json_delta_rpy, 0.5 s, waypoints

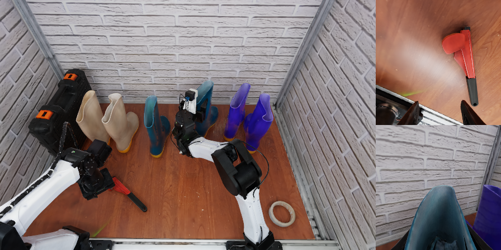R 526 -113 259, 89 -44 9, -45 -89 7, 59. L 184 252 114, 3 2 -100, 56 -83 -1, 51. Camera -114 -58 892, 62 -1 -78, 0 -100 1

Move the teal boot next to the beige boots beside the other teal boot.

{"right": {"position": {"x": -6.6, "y": -6.0, "z": 27.9}, "rotation": {"roll": 1.6, "pitch": -3.1, "yaw": -1.2}, "grip": 0.19}, "left": {"position": {"x": 0.2, "y": -0.1, "z": 0.1}, "rotation": {"roll": -0.1, "pitch": 0.0, "yaw": 0.0}}}
